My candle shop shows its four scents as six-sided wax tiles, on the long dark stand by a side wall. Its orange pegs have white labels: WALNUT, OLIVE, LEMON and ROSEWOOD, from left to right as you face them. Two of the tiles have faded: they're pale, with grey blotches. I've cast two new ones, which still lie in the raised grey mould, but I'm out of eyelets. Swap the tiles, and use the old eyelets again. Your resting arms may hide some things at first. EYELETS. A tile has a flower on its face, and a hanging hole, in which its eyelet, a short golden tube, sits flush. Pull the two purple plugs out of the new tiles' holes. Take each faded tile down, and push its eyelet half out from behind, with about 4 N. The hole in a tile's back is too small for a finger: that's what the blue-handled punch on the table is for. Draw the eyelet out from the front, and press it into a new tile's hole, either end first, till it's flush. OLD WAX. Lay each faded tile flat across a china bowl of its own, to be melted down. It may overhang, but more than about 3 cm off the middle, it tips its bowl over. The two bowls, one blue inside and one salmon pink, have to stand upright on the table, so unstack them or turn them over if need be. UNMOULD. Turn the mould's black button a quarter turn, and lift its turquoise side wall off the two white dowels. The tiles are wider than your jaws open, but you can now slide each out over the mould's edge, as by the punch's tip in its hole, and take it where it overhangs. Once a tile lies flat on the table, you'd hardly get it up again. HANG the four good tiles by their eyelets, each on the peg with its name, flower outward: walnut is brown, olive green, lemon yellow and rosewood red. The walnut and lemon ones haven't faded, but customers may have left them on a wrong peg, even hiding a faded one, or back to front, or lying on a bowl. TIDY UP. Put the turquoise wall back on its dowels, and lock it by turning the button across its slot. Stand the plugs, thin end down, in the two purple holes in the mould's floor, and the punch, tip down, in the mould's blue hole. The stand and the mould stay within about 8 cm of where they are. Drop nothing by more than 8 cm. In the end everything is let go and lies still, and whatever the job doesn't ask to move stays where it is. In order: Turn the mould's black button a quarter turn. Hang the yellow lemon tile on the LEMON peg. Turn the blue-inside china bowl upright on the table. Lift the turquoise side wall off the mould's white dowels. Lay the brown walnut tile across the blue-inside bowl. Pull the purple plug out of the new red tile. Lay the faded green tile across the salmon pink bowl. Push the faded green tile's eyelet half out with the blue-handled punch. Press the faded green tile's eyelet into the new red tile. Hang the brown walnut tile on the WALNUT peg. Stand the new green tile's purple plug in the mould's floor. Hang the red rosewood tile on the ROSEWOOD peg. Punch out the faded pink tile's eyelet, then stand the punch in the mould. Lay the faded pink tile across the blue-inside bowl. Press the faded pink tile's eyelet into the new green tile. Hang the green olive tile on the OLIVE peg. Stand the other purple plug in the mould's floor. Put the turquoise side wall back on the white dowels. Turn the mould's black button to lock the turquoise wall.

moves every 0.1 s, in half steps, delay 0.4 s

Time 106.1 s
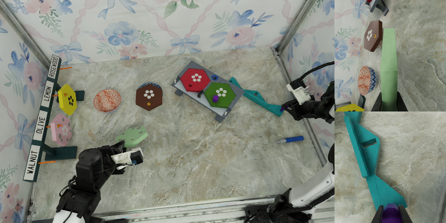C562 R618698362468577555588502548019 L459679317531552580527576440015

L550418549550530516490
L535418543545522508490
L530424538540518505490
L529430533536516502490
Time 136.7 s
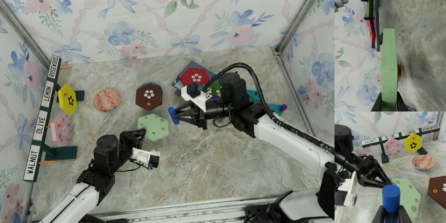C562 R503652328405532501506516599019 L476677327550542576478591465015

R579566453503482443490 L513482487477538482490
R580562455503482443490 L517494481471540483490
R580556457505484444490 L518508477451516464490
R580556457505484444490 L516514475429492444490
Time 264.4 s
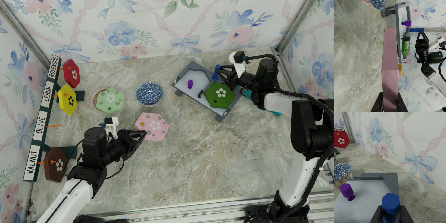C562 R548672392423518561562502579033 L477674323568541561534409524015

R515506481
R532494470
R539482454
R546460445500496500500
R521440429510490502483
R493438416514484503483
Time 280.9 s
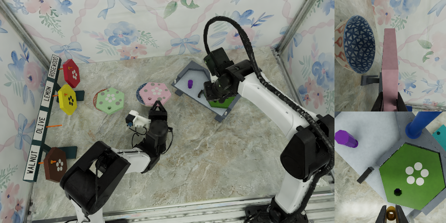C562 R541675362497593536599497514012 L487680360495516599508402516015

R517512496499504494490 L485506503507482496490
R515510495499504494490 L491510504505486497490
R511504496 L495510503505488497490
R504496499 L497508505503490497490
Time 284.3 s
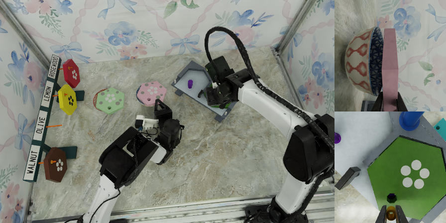C562 R544682362500592538599495512012 L485692367469507595502400508015

R499496512 L497512503
R500498510 L497510503
R500498508 L498508501
R500498508 L498506501
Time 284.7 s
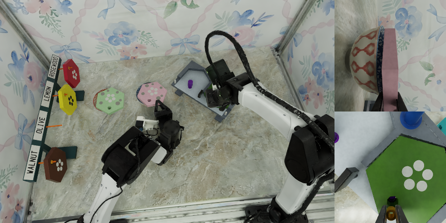C562 R544684362499592540599496512012 L485693367469506595501400507015

R501498506 L498506501
R501498504 L496506501
L498506501
L498506501
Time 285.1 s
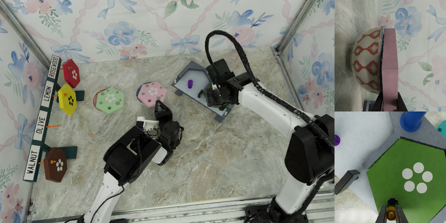C562 R544683362499591541599496512012 L485694367470505595499400505015

L496506501
L496506501
L496504501
L496504501
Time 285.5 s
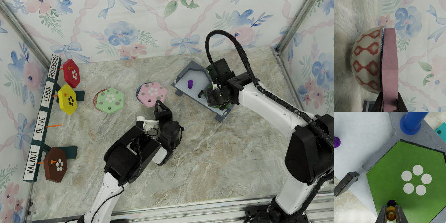C562 R544683363499591542599496513012 L485694367470505595499400505015

R500506502 L496504501498500501529
R501510502 L496504501498500501529
R502516499499500498490 L496504501498500501522
R504522493495500497490 L498504500
R503526488493500496490 L502504499
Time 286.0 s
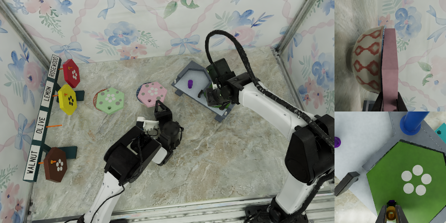C562 R544683363498591542599496513012 L485694367470504595498400504017

R503528488493500496490 L502504499
R501526494493500496490 L502504499
R498524500495500497490 L502502499
R497518505 L506502481
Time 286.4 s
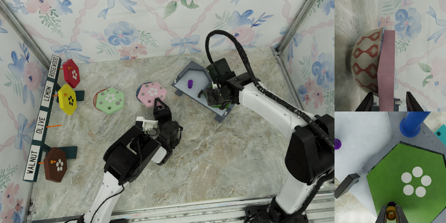C562 R544683364498591542599496513012 L485694367469504595498400504042

R494516509498500500490 L512500466
R494516509500500500490 L516496450
R494516507502500500490 L521486445
R495518505506500501490 L518446451507498496500
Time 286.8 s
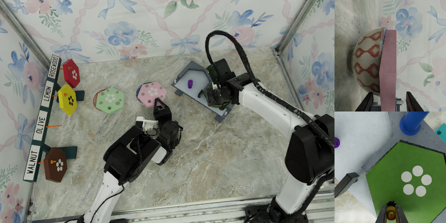C562 R544684363498591542599496513012 L485695367469505595499400505042

R498520500507500504490 L510410459510496494500
R501518496506500501490 L502404474510494492500
R501510496509500504490 L499426485510494494500
R501510494513500505490 L498466489504494499500
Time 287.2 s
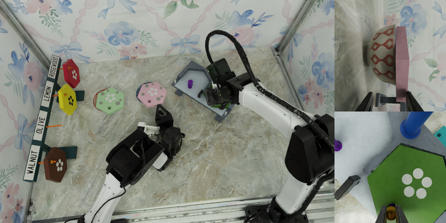C562 R543683364498590544599496513012 L487699361472508596503400509042

R502516490513500505490 L496492489
R505520487512500503490 L498494491
R506530483506500501490 L500494492
R505536481 L500494492
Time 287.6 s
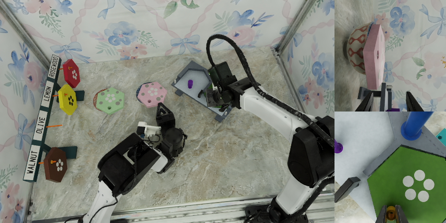C562 R543684364495587548599498513012 L488687358471505596499400504042

R508544473493498496490 L500494492
R512554468484498490490 L499494494
R514556466480498489490 L499492498
R514556466478498489490 L500490500
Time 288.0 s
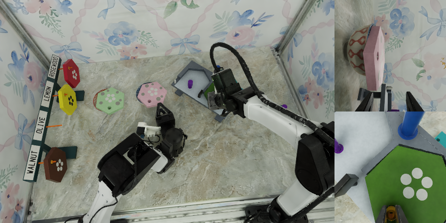C562 R544685364493583556599500512012 L488687358470505595499400504042

R510546474482500490490 L500490500
R507538477485500492490 L502492500
R506532483487500493490 L502492500
R505528487491500494490 L502496500
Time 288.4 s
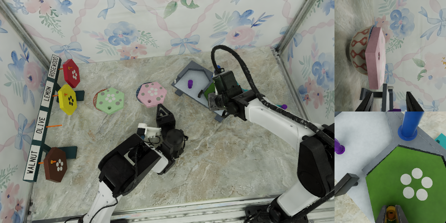C562 R544685364492582557599501513012 L488688357469505595501400505042

R503524488491500494490 L500498500
R502518492493500496490 L502498500
R501514496497500497490
R500508500
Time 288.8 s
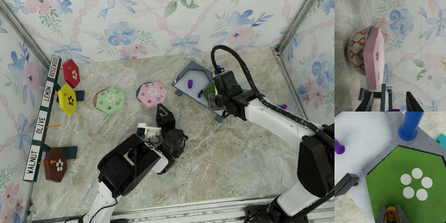C562 R544685364492582557599501513012 L488687357469505595500400505042

R498508500499500498490
R498508500
R498508500
R498508500
R498508500
R498508500
R500508500
R502508500
R502508500
R502508500
R502508500
R502508500
R502508500
R502506500
R500506500
R500506498
R500506498
R501506496
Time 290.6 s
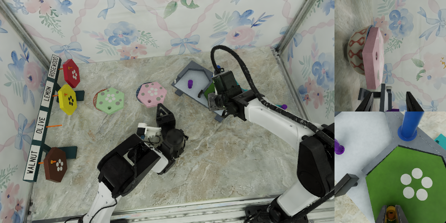C562 R544685364492581558599500512012 L488687357469504595500400505042

R499506496
R499506496
R501506496
R501506496
R499506496
R499506496
R500504498
R500504498
hold
R499500496
hold
R497500493
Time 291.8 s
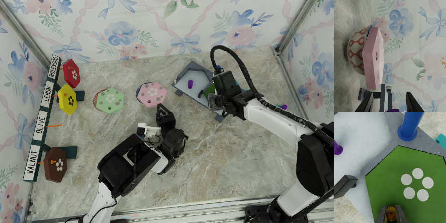C562 R544686364493582557599500512012 L488687357469504595500400505042

R494502490
R493502488
R489502485
R484502480
R480502473
R475502467
R472502463
R469502456495496505490
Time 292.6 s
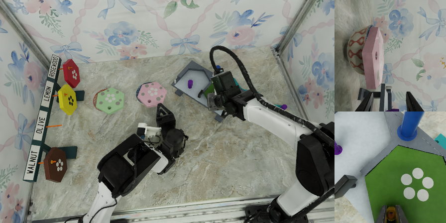C562 R544686364494581558599499512012 L488687357469504595500400505042

R470502454495496505490
R475502459493494504490
R476500462493494504490
R478500462493494504490
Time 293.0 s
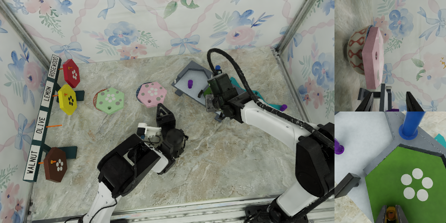C562 R543686363496580560599497510012 L488687357469504595500400505042

R478500460493496504490
R475498457493494504490
R477498460493496504490
R478498460493496503490
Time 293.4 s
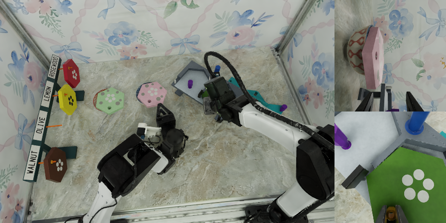C562 R541686361496580560599497510012 L488687357469504595500400505042

R483498465493496503490
R486498470495496503490
R492496473495496505490
R492498473495496505490
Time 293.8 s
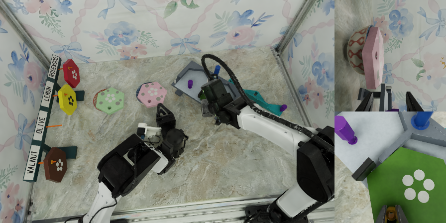C562 R538686358496580560599498510012 L488687357469504595500400505042

R491498475495496505490
R491498475493496503490
R492496480495496503490
R495496487
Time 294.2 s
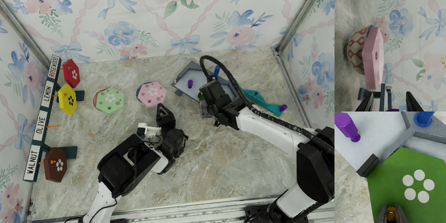C562 R538686357496580560599497510012 L488687357469504595500400505042

R499496496
R500496502
R501496504
R501496504
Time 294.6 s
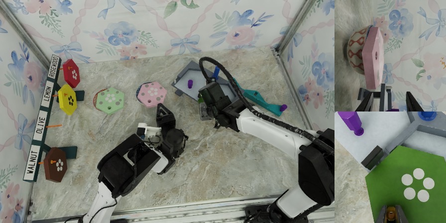C562 R537686354495582558599498512012 L488687357469504595500400505042

R501496504
R501496504
R501496504
R501496504
R501496504
R501496504
R499496504
R499496504
R499496504
R499496504
R499496504
R499496504
R499496504
R499496504502500500517 L526498485498510500500
R499496504502500500517 L552498471499520498500
R499496504500500500514 L571496461499526498500
L576500454498528500500
L572508453495528503500
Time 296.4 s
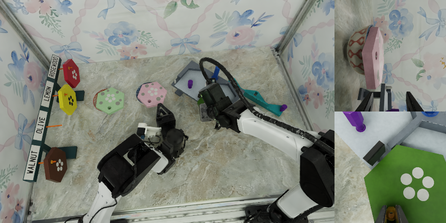C562 R536686353494582557599499512013 L488687357469504595500400505042

R498498501 L568510456495526503500
R498498501 L570508457495528503500
L570506457495528503500
L570506457497528503500
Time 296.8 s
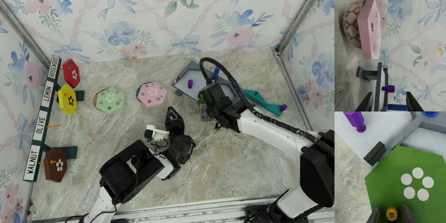C562 R536686353493582557599499512028 L500684351482504598498400504042

R499488504 L572504457497528503500
R499476504 L574504458498530501500
R497470503 L573502459498528501500
R498462501 L574506480500522500500
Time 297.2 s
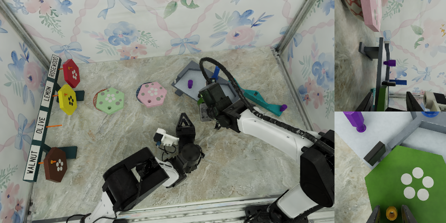C562 R536686353493582557599499512028 L513684344496506600499400505042

R500456500 L574510499500516500500
R508448502501502502500 L555524527502506500500
R514444501503506503500 L535554543500496508500
R543458502501520504510 L513568532497494514500
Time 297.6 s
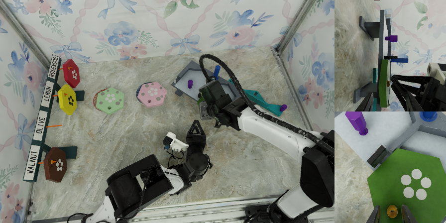C562 R536683354494583556599499512028 L524684337511507599501400507042

R571474504497534503510 L499558520496496516500
R567488503498532501506 L487540513497496514500
R575494505498536501500 L487530511498496510500
R581492504500540502500 L487530511498496510500
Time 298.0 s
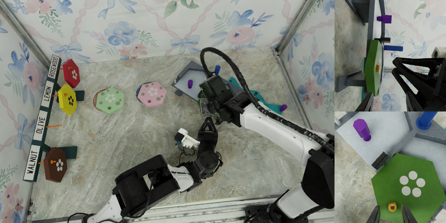C562 R536678354494583556599500512030 L535682340516503599495400503042

R567490503500534500500 L487530511498496510500
R579492504500538500500 L489530510498498510500
R583498503498542500500 L493524504498498508500
R567496501500534500500 L498510501
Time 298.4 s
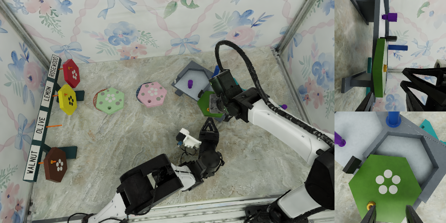C562 R546677354501585553600502496038 L536685340515503599497400504042

R577496504500538500500
R583496503498540500500
R571494502500534498500
R579496504499536498500
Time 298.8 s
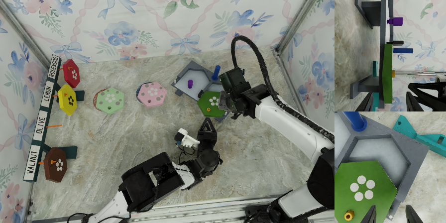C562 R557678355509587549597503478038 L534688342514505599501400505042

R581498504499538498500
R571498504499534498500
R581506504499536498500
R583514503495538497500
